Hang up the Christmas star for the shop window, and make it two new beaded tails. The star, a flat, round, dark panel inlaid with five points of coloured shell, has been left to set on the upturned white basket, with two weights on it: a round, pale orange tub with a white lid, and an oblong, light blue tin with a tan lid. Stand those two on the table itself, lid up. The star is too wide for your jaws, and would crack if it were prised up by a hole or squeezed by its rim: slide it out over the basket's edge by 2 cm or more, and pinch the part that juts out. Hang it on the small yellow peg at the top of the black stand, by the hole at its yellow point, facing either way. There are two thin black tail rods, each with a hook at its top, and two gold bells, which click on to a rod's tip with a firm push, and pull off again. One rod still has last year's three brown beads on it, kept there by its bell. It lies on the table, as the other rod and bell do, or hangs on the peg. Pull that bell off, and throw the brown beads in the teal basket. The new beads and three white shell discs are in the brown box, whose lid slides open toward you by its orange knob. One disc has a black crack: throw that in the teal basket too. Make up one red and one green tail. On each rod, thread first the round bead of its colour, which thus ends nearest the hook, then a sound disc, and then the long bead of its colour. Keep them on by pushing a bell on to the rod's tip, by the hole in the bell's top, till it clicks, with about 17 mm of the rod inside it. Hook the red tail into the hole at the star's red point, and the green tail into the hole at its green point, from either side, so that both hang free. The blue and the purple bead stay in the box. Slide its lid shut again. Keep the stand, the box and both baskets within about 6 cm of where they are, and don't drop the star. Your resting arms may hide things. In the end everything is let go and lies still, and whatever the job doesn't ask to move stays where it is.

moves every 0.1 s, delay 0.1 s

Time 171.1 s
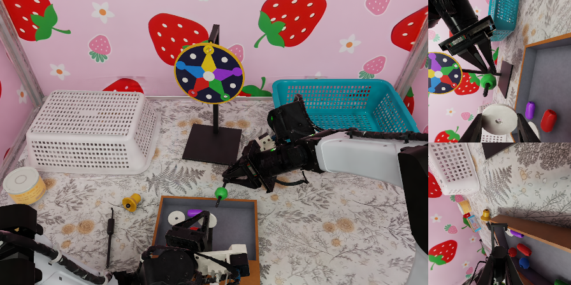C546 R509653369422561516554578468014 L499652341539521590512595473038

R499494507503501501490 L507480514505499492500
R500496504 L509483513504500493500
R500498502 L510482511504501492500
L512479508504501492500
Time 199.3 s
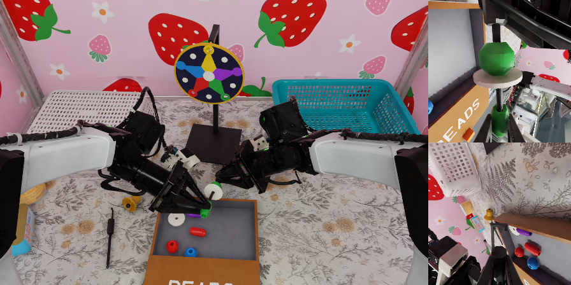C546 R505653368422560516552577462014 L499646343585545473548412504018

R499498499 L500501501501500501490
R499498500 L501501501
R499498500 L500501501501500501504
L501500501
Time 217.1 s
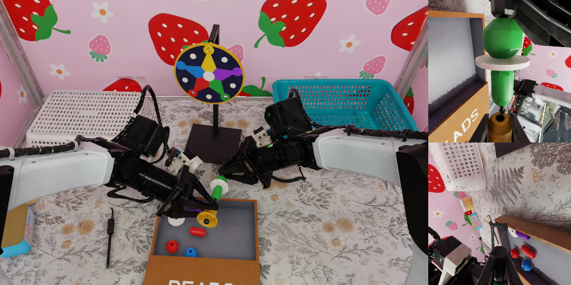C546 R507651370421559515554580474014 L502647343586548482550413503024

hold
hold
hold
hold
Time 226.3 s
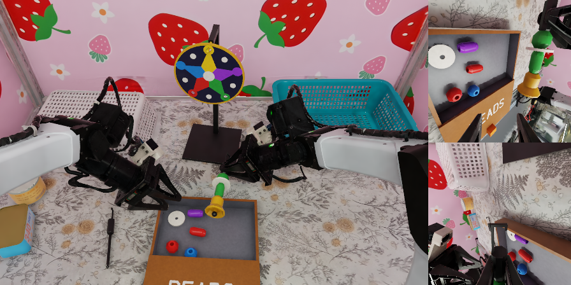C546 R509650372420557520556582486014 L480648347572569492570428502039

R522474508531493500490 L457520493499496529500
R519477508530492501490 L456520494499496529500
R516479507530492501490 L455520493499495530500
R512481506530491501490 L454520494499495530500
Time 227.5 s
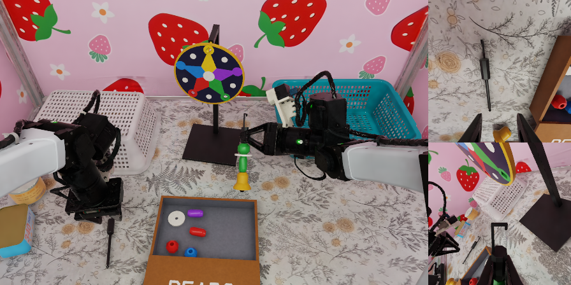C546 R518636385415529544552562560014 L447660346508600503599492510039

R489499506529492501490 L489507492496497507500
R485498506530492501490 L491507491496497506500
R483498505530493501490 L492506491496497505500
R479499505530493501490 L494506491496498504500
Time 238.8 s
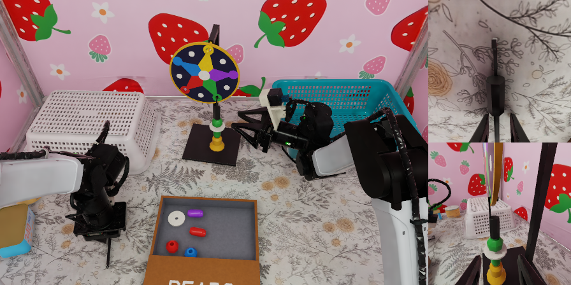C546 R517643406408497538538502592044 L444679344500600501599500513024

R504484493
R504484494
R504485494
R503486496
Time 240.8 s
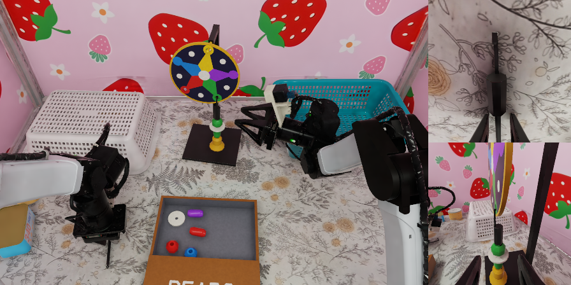C546 R518638404407495537537500593044 L444680343500600500599500512024

R500502500 L498500501
R500502501 L498500501
L498499502
L499499502
L499499501
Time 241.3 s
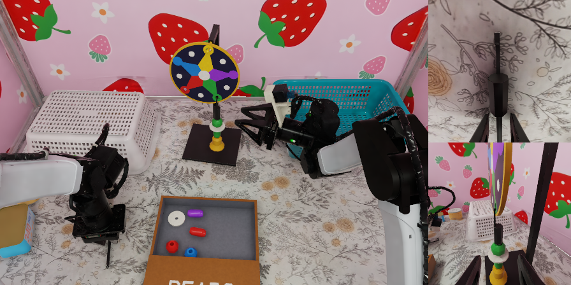C546 R518638404407495537537500593044 L443680343500600500599500512024

hold
hold
L500499501501500500476
L500499501501500500476
L500500501500500500491
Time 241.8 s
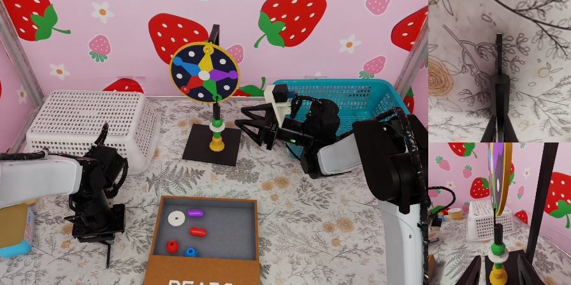C546 R518638404407495537537500593044 L443680343500600500599500512007

L500500501500500500495
L500499500500500500495
L500499500500500500495
R499498494494498501500 L500485500
R499493487488497503500 L500470500
R499492485486497503500 L501465501
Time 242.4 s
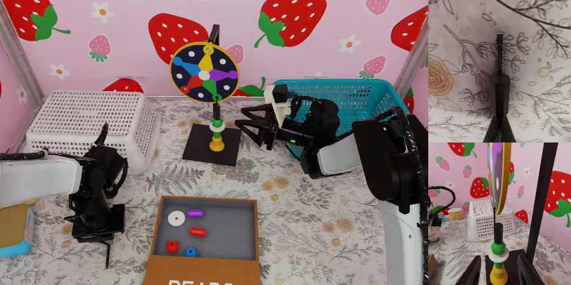C546 R518639404407496537537503593044 L443679343500600499599500512005

R498486478483496504500 L504458503502499498495
R497476473481495505500 L505457499502498497495
R497471470479494506500 L510462497502496493495
R498472469478494506500 L516466498505494489495
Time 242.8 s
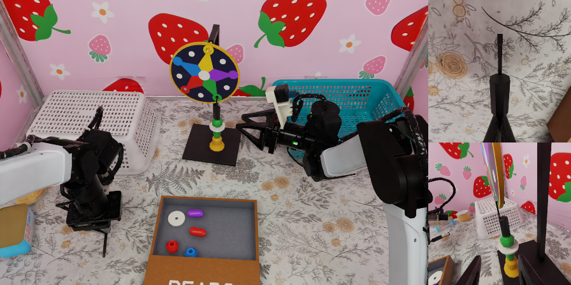C546 R518639400407500537536522591044 L444668345502600503599497513005

R497478468476493506500 L523475500507492484495
R497484467474493506500 L528481502509491481495
R496487467474493506500 L532485504510491478495
R496488466474493506500 L534489504510491477495
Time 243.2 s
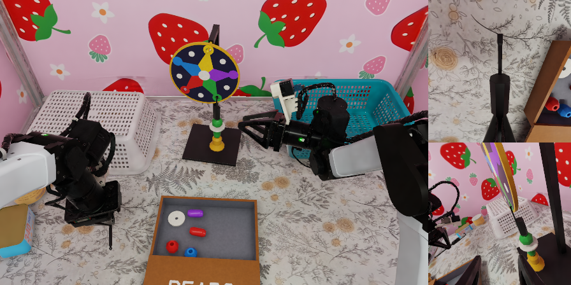C546 R519634393406502533530544585044 L449660344516598511597483518005

R496488466475493506500 L535488507511491475495
R495489465475492506500 L537486510512492474495
R495490465475492506500 L538483512512493473495
R495491465475492506500 L540481513512495472495
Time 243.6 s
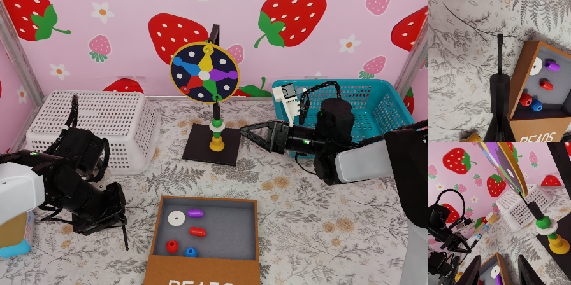C546 R519634386404504528524566571044 L456658344534592521589461525005

R496492464475492506500 L540480514511497471495
R496492464475492506500 L541479514511498470495
R496493464476492506500 L541477514511500469495
R496495465476492506500 L542474514512501469495
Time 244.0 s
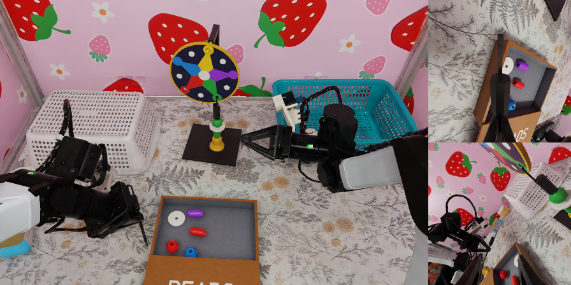C546 R518634378403505523517584552044 L465657345553579529576440526005

R496497465476492506500 L543471514512503469495
R496497465478492506500 L544468514512505468495
R496497465479492507500 L544466514511508468495
R496496465480492507500 L543467513510509468495
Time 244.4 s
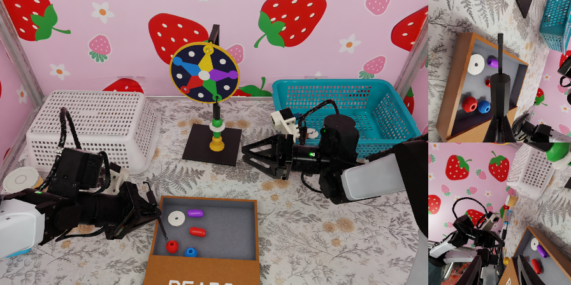C546 R518638371402506517510596527044 L475654346572562533558421522005

R496496466481493507500 L544467510510512469495
R495496467482493507500 L543466508510513470495
R486494475488494506500 L544463508511516471495
R478493482493495505500 L543462507512517471495
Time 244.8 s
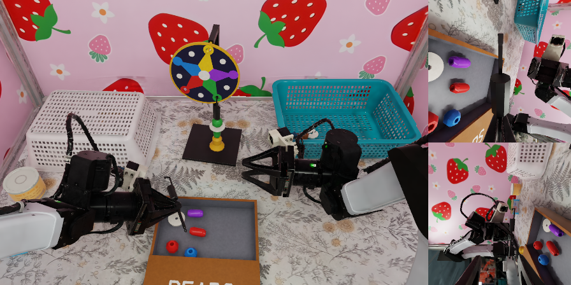C546 R517640363401503512503600504044 L485651349587541528538409518005

R481493489498497503500 L540462504512518473495
R489496493 L536460503512518476495
R497495498 L531459502513517479495
R499495499503501501500 L523461503513513484495
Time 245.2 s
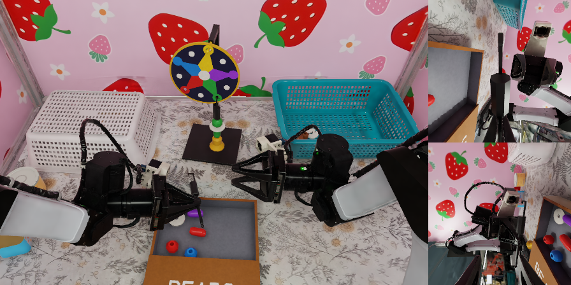C546 R512639359400501507501600497044 L495649350596523516521403514005

R499495499503501501500 L519465502512511486495
R499496498503501501500 L517470500510510488495
R500496498503500501500 L517475500509510489495
R500497498 L517477500509510490495
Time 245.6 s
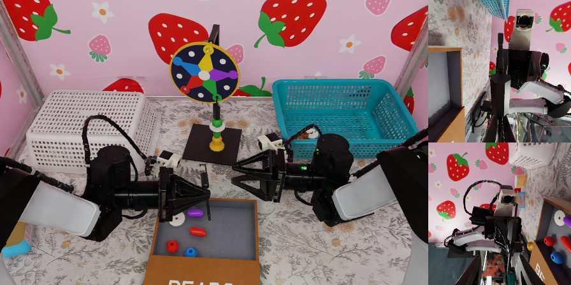C546 R512638360400501508500600498044 L500644351599512509511401509005

R500499497 L516477500509509490495
R500500497 L515478500509509490495
R500500497 L514479499508508491495
L511481499508507492495
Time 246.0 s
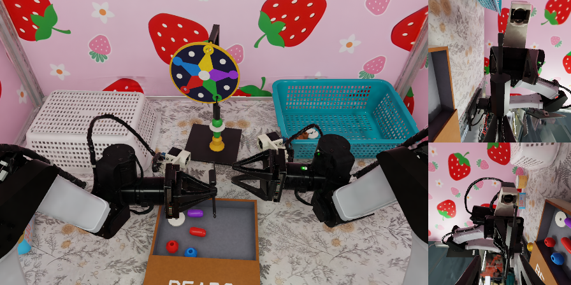C546 R512638360400500508500600500044 L503643352600506503506400507005

L508482498508505494495
L507483499508504495495
L506485499507504496495
L506486499507503496495
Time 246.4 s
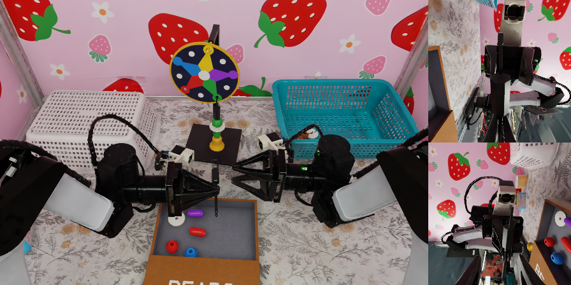C546 R512638360400500508500600499044 L504641351600504501503400506005

L506487499507503496495
L505490499506502497495
L503493500504502498495
L501497500
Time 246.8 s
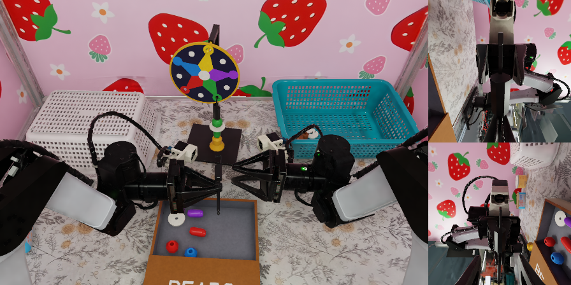C546 R512638359400500508500600499044 L506638351600501499501400501005

hold
hold
hold
hold
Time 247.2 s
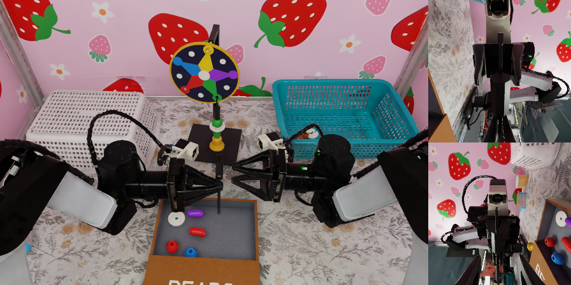C546 R512638359400500508500600500044 L506638351600500498500400500005

hold
R494500501500501501486
R488499501500501502486
R484499501501501503492
R486500504501502503500
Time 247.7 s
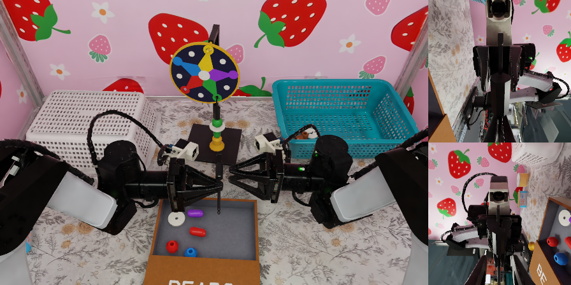C546 R510637358400499506499600500031 L506638351600500498500400500005

R490502508500504502500
R492503510500504501500
R492503510500504501500
R492503510500503501500
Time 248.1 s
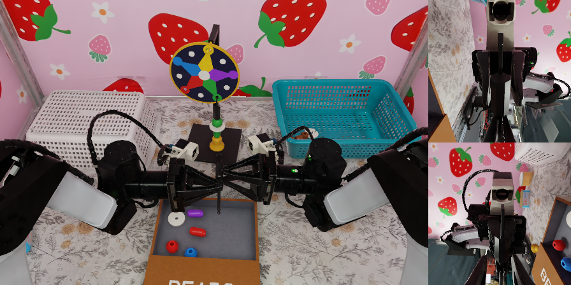C546 R507636357400498506498600501031 L506638351600500498500400500005

R491503511
R490502512
R492502512
R495502511
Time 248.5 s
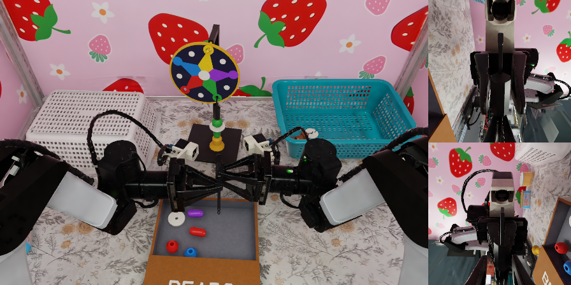C546 R504636357400497506497600501031 L506638351600500498500400500005

R497504511
R498504510
R498504510
R498504510
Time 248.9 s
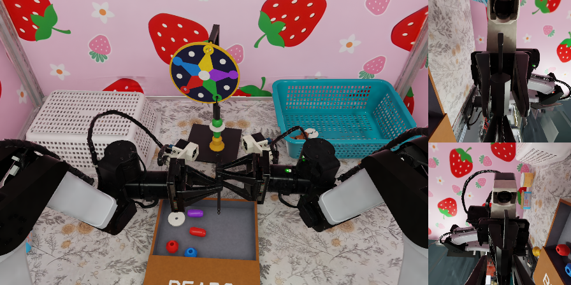C546 R504636358400497507497600501031 L506638351600500498500400500005

R498503508
R499501505
R500499502
hold
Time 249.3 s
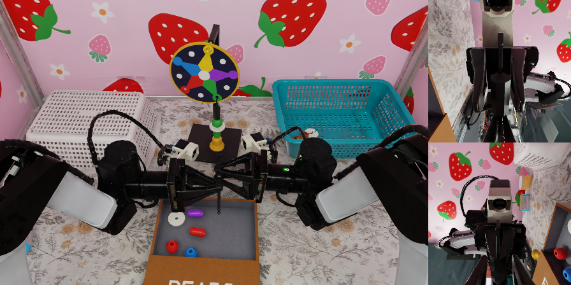C546 R503638360400497509497600500031 L506638351600500498500400500005

hold
hold
hold
hold
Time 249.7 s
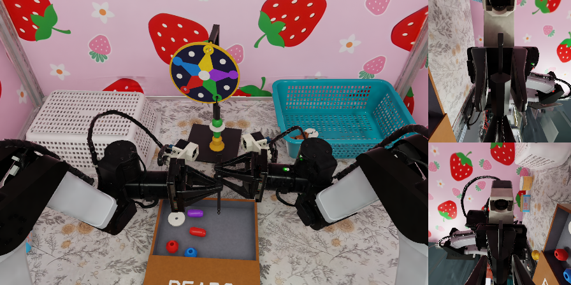C546 R503637360400497509497600501031 L506638351600500498500400500005

R500500500500500500470
R500500500500500500470
R500500500500500500487
R500500500501500500487
